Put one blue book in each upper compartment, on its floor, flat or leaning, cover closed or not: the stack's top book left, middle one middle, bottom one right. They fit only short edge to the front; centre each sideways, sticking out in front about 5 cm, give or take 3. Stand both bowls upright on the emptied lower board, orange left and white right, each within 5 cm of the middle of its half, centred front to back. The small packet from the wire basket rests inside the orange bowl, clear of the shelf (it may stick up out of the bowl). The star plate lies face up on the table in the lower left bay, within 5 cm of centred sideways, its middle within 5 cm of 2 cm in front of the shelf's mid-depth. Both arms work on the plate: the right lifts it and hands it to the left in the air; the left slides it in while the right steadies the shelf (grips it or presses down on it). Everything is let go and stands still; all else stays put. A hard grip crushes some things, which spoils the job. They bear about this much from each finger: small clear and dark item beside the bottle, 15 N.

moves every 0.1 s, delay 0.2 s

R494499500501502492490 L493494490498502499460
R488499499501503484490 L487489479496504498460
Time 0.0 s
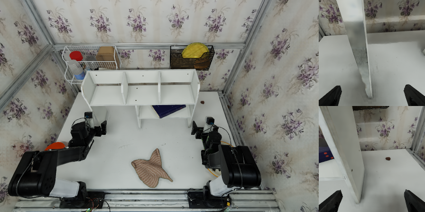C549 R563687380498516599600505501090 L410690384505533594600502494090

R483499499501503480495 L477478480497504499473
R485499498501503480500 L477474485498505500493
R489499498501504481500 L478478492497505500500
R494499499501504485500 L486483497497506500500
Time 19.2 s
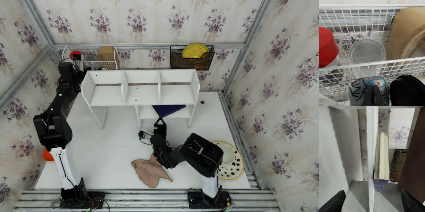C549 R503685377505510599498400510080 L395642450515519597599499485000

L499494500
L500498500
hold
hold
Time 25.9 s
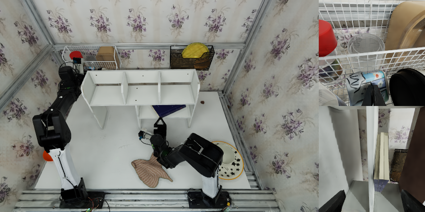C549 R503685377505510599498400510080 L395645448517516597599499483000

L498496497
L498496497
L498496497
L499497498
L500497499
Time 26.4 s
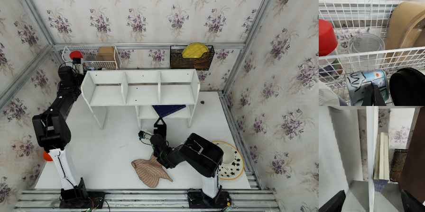C549 R503685377505510599498400510080 L395645448517516597599499483000

L501498500
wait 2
L501492501
L502486502
L502482506501497500500
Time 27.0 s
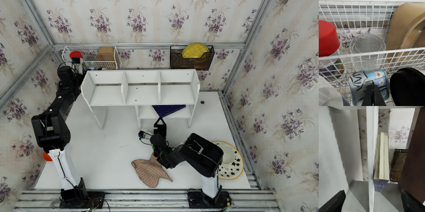C549 R503685377505510599498400510080 L395645447517516597599499483000

L502478511502494501500
L501486513501493500500
L501500515500494500500
L502517514497496499500
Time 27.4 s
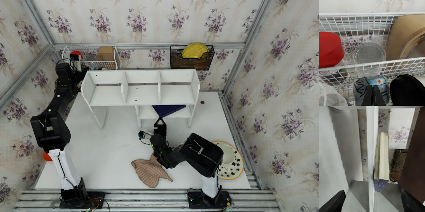C549 R503685377505510599498400510080 L394638448514515598599500485000

L500530514495496499500
L499539513492497499500
L500544513490498499500
L502545512490498499500
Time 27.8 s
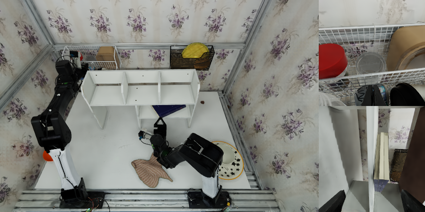C549 R503685377505510599498400510080 L394635448511513599599501488000

L502545511491499499500
L503539510492499499500
L503535510493499500500
L503531509494499500500
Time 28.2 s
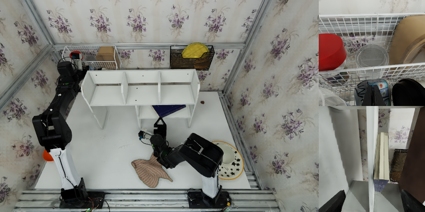C549 R503685377505510599498400510080 L394639449510517598599500490000

L503530509495500500500
L503529506495501500500
L503529503495502500500
L502525500496504500500
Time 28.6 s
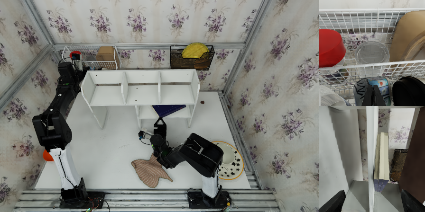C549 R503685377505510599498400510080 L394641449510519598600499490000

L501518497498505500500
L501515498498504500500
L501512495497504500500
L499510493497504500500
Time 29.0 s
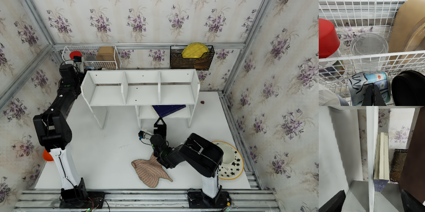C549 R503685377505510599498400510080 L395645449512520597599499488000

L498509493497503500500
L497507493498503500500
L496503493499503500500
L497501494
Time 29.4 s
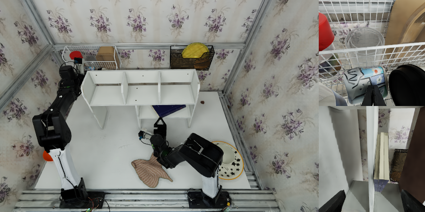C549 R503685377505510599498400510080 L396647447516522596599499483000

L497498495
L497496496
L497494497
L497493497
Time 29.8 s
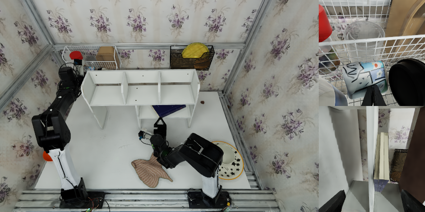C549 R503685377505510599498400510080 L395649446518523596598498482000

L497493497
L498493497
L498494498
L500495499
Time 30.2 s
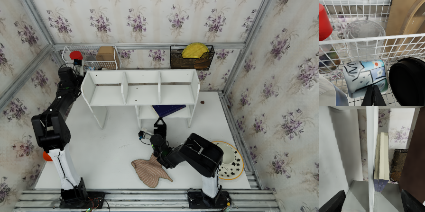C549 R503685377505510599498400510080 L395649446519523595598498481000

L501497500
hold
hold
L501501496498501501500
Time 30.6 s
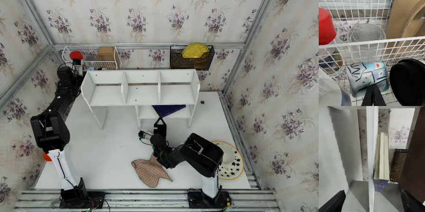C549 R503685377505510599498400510080 L394648446518522596598499481000

L501503492496502501500
L501504490495502501500
L500503491496502501500
L500506492496502501500
L501509492496502500500
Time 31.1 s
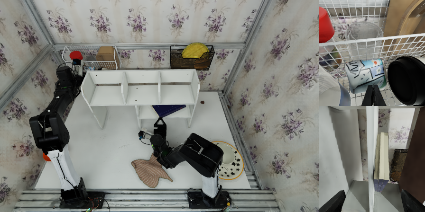C549 R503685377505510599498400510080 L395648444520525595598499480000

L501511491495502500500
L500510491495502500500
L500506493496502501500
L500504496
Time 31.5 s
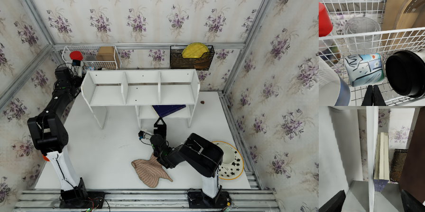C549 R503685377505510599498400510080 L395649441521528593598499478000

L500504498
L500504499
L500502500
hold
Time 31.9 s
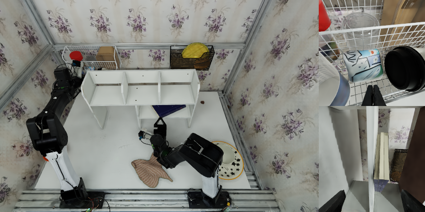C549 R503685377505510599498400510080 L395650440522531593597499477000

hold
hold
hold
L500500500500499500540
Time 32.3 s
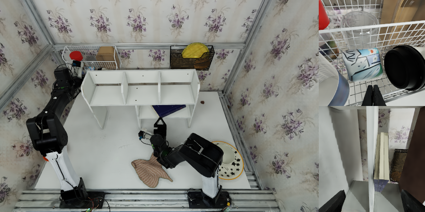C549 R503685377505510599498400510080 L395650440523531592597499477000

L500501500500499500540
L500501500500500500540
L500501500500499500519
L500500500500500500512
hold
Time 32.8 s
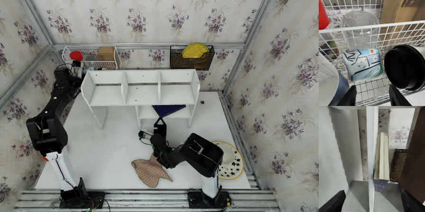C549 R503685377505510599498400510080 L395650440523531592597499477050

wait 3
L499501501500499500500
L499501501
L497502501500498500500
L496501501500497500500
L495501501500496500500
L494499501501495499500
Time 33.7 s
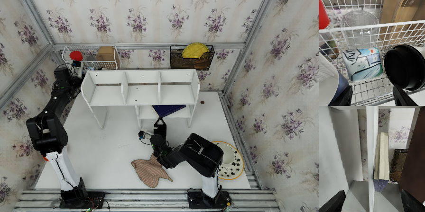C549 R503685377505510599498400510080 L395651440522531592597499477057

L494499501501495499500
L494497501501495499500
L494494501502496500500
L494493501502496500500
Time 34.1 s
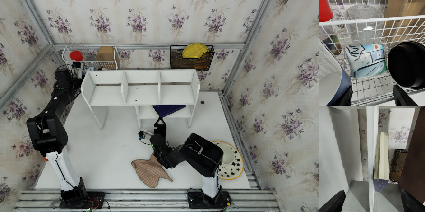C549 R503685377505510599498400510080 L394652440520533592598499480057

L495493501502497500500
L496493500502497499500
L497493500502498499500
L498493500
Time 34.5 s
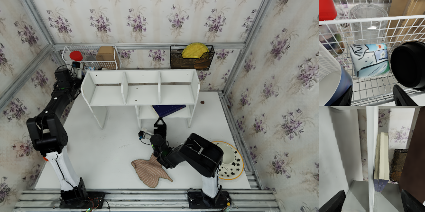C549 R503685377505510599498400510080 L392652440517533593598499482057

L498493500
L498494501
L498494500
L499496500
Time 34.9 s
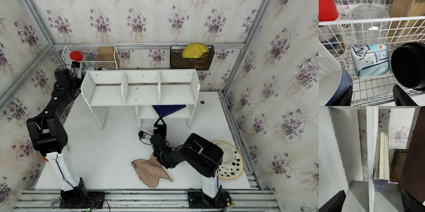C549 R503685377505510599498400510080 L392652440516532593599499483057

L499498500
hold
hold
L499502500
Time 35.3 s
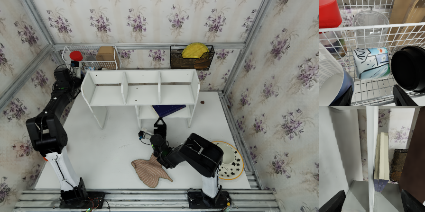C549 R503685377505510599498400510080 L392650440516531594599499484057

L500502500
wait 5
L498502500500499500500
L496503500500498500500
L495502500500497500500
L493499501500496500500
L495496502501497500500
L496496503501497500500
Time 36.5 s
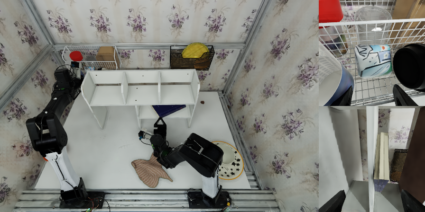C549 R503685377505510599498400510080 L391652440514532594599499485057

L500495506502497500500
L502494509502497500500
L506494511503497500500
L507494513503497501500
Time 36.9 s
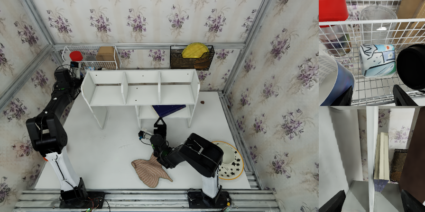C549 R503685377505510599498400510080 L390652440511532594599499489057

L509495513503498501500
L510497514
L509501515502499500500
L507504514
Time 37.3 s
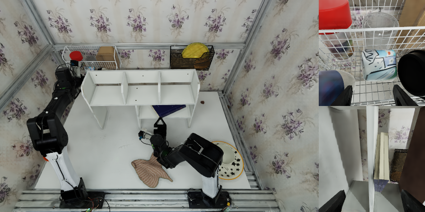C549 R503685377505510599498400510080 L390650441508530595600499492057

L507508514
L507510514500499499500
L507509513
L507508512
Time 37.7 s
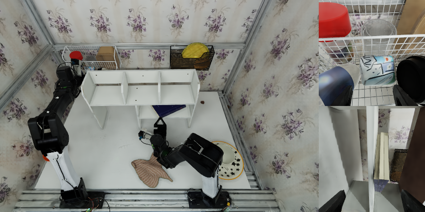C549 R503685377505510599498400510080 L391648442506528596600500494057

L506507511
L505507511
L505507510
L506507510
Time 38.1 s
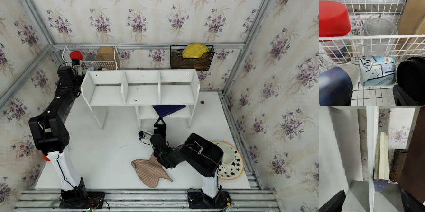C549 R503685377505510599498400510080 L391648443505528596600499495057

L506508508
L505506505
L502501502
L499497500
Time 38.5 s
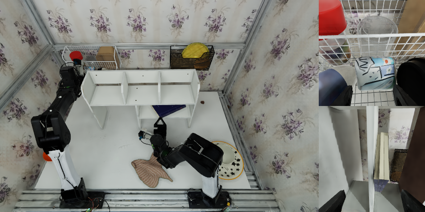C549 R503685377505510599498400510080 L393650445506529596600499494057

L498496500
L499498500
hold
hold
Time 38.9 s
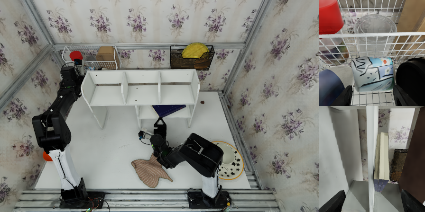C549 R503685377505510599498400510080 L393650446506528596600499494057

hold
hold
L501499500500500500515
L503498500499501500515
L504498500500501500508
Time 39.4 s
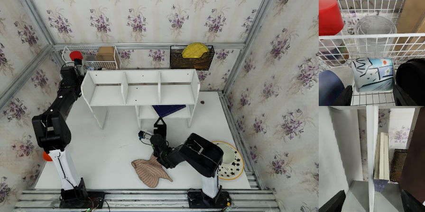C549 R503685377505510599498400510080 L393650446506528596600499494060

L504499500
L504503502498502500500
L504503505498503500500
L504504507498503500500
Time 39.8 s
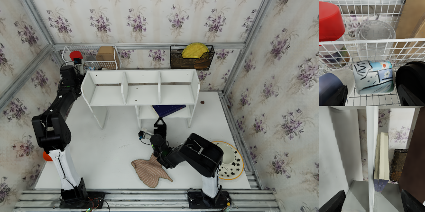C549 R503685377505510599498400510080 L393648446506527596600500494071

L504509508497503500500
L504513505496503500500
L505513505496503499500
L505512505496503500500
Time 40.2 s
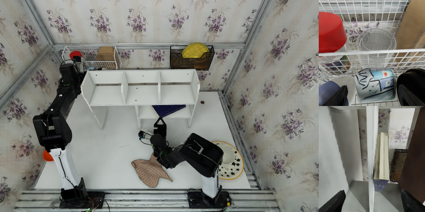C549 R503685377505510599498400510080 L393646448506525597600500494071

L505509504497503500500
L505509502497503500500
L505510499496503500500
L506510499496503500500
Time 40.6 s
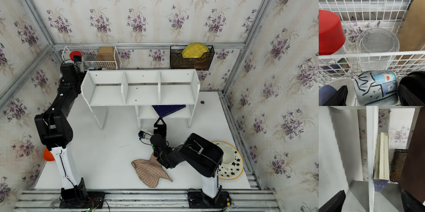C549 R503685377505510599498400510080 L392647450506525597600500494071

L505510499496503500500
L505510500497503500500
L505509500497502500500
L503507500
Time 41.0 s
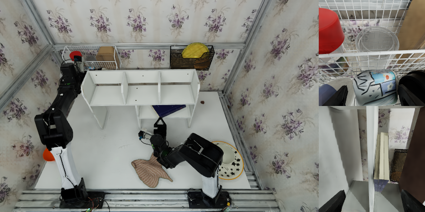C549 R503685377505510599498400510080 L393648450507527596600499493071

L502504500
L502500500
hold
hold
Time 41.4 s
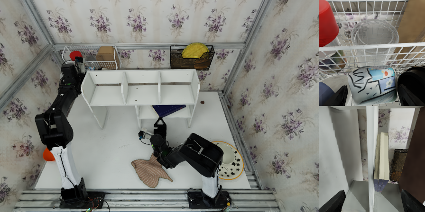C549 R503685377505510599498400510080 L393650450508529595600499492071

hold
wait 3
L499500500501500500495
L500500500501500500495
L499500500500500500495
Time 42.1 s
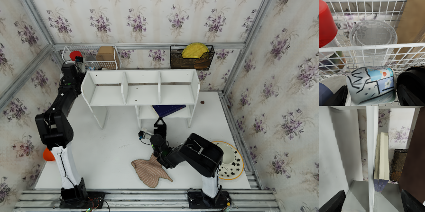C549 R503685377505510599498400510080 L394650450508529595600499491071

L499500500500500500495
hold
hold
hold
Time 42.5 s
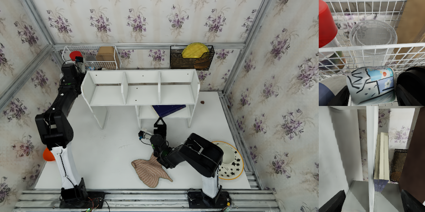C549 R503685377505510599498400510080 L394650450508529595600499491064

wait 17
L502496497499502500500
L503493494498503499500
L501484491498504499500
L499476488498505499500
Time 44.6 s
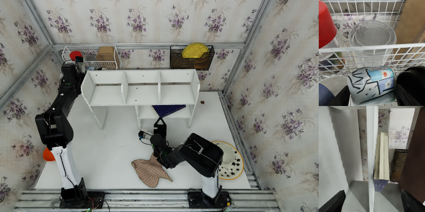C549 R503685377505510599498400510080 L394649450509529595600499490063

L494468484499505500500
L491464480499505500500
L488466476499504500500
L489465472499503500500
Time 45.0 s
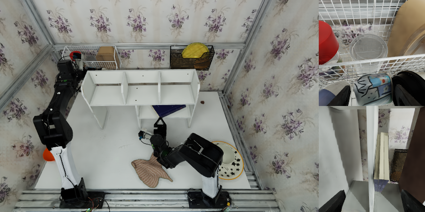C549 R503685377505510599498400510080 L394642448514529595599499485063

L494472475
L499474479
L503475484
L503478487
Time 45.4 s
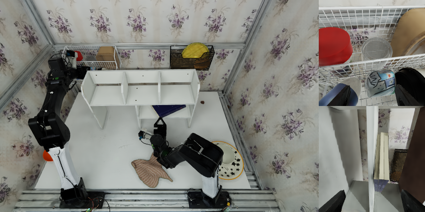C549 R503685377505510599498400510080 L390638445517531594599498483063

L502479488
L501479489
L500484493
L499493497
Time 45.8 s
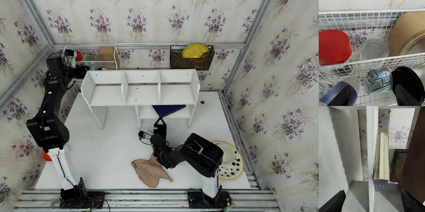C549 R503685377505510599498400510080 L390635442518531594598498482063

L498504501
L498509502
L498509502
L498509503
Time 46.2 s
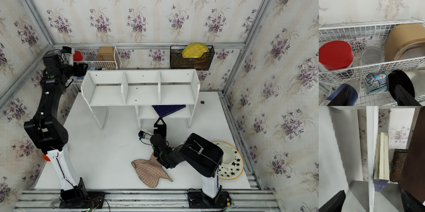C549 R503685377505510599498400510080 L391630440517528594598499482063

L499508503
L499508503
L499508503
L499508502
L499508502
L499507502498500500509
L499507502498500500509
L499506502499500500506
L499503502
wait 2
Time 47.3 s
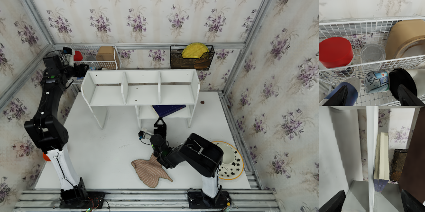C549 R503685377505510599498400510080 L391632441517529594598499482071

L503504509499499500500
L506510517498497499500
L509515519498497499500
L511518516498497498500
L514516511499498498500
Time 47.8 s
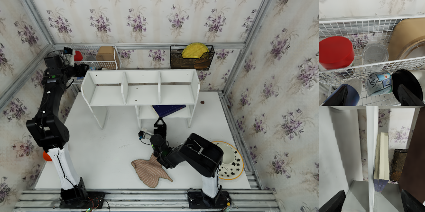C549 R503685377505510599498400510080 L390633443517530594598499483071

L512512507
L508510506501499498500
L507507504
L507501504502499499500
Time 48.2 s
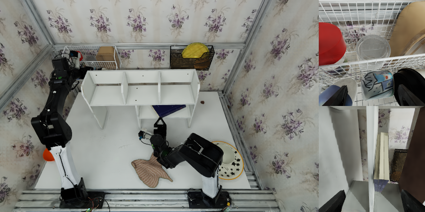C549 R503685377505510599498400510080 L392642447516534593599497484071

L507502503
L508502502
L509503502
L509502502501499499500
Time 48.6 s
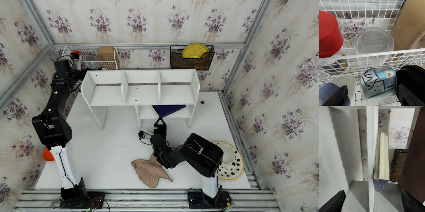C549 R503685377505510599498400510080 L392645447515534593599497485071

L509499501
L509494501503499499500
L508494501
L507490500503499499500
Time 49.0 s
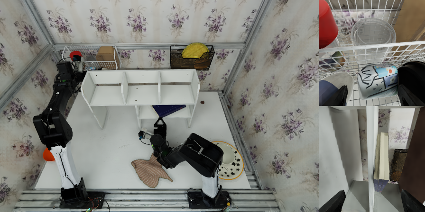C549 R503685377505510599498400510080 L393649448515536592599497485071

L507487500503500499500
L507488500503500499500
L507488500503500499500
L506489500
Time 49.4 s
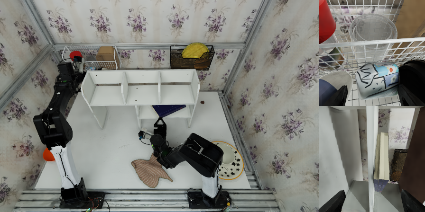C549 R503685377505510599498400510080 L393650448515536592599497486071

L504490499
L502491498
L499493498
L499493497
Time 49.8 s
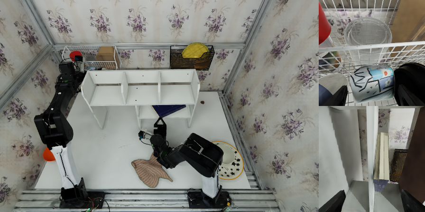C549 R503685377505510599498400510080 L395649448515535593599496485071

L499493497
L500494497
L499495498
L499498499
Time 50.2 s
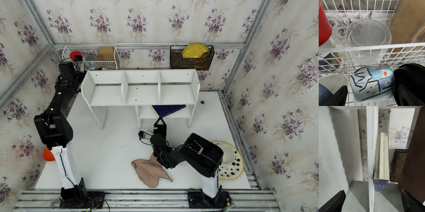C549 R503685377505510599498400510080 L395648448515534593599496486071

hold
L499502501
L499502501
L499502501
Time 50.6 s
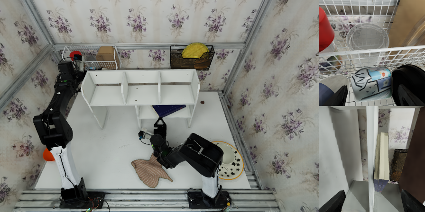C549 R503685377505510599498400510080 L395647448515533593599496486071

L499502501
hold
L500502501
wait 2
L500503504
L500505507499499500500
L500504507
L500509509
L501518511497499499500
L502523512496499499500
L503524513496499499500
